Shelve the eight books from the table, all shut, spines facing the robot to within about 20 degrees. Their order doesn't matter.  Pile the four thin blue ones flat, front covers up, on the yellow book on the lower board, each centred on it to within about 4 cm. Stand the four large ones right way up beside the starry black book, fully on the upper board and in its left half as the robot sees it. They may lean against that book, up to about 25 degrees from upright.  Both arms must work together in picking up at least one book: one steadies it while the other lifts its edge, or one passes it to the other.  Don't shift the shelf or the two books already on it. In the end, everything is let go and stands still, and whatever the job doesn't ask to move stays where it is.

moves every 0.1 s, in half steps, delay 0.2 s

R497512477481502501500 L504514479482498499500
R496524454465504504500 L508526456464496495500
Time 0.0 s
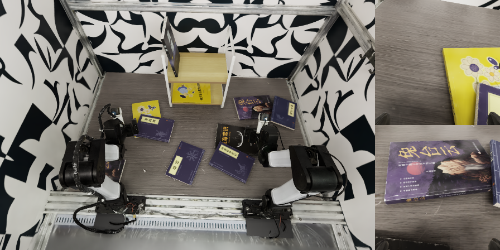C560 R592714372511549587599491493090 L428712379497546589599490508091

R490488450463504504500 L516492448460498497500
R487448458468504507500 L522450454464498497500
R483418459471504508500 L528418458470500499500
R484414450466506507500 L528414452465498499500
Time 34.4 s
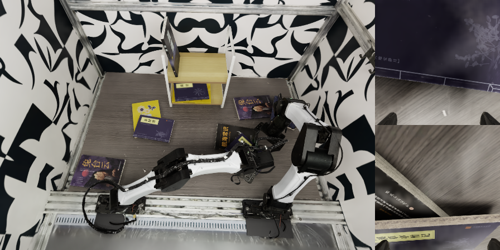C560 R592713346480596482569501428089 L563716319519595524579500439078

R506506498 L486528482497502510500
R506504498 L487524484499502509500
R506504498 L487524484499502509500
R506504498 L487522484499502509500
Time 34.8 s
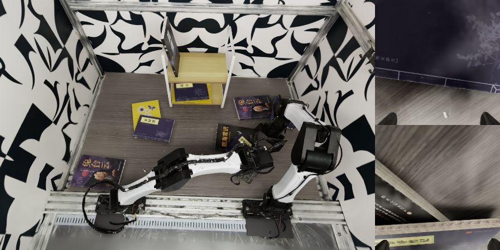C560 R592714346480596482569500428089 L563718319518595524579500439078

R506504498 L488520486499502507500
R503502497 L490514491499500507500
L492506497
L496500502
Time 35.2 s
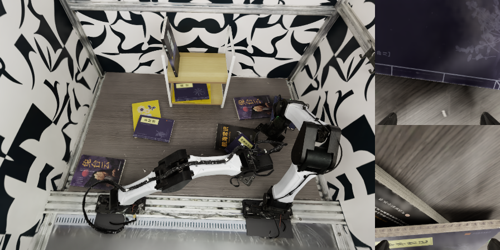C560 R593715346480596481569500427089 L562720317516596523578502438078

L498494501
L501490502
L503490501
L503490503
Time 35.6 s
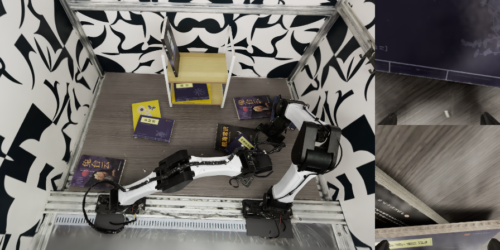C560 R593715345480596481569500427089 L561721316514596523578503438078

L503492503
L503494503
L503496501
L503496501
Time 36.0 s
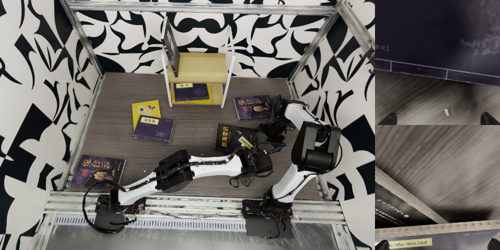C560 R593715345480596481569500427089 L561721316514596523579503438078

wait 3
R505516502 L508514503501502497500
R512532504500502500500 L517528504
R511538506 L517534504
R508536510 L512540504
R503526512 L508536503
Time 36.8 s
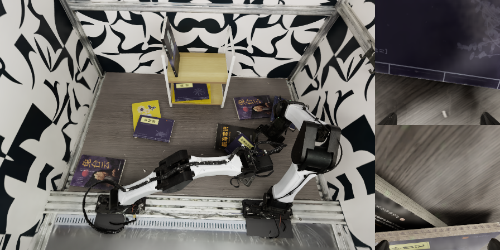C560 R593717344480596480568499427089 L562721316515596523579503438078

R501522508504502500500 L507530501
R494516500503502501500 L500538500
R485510491499500503500 L494544500
R479504485 L492542501
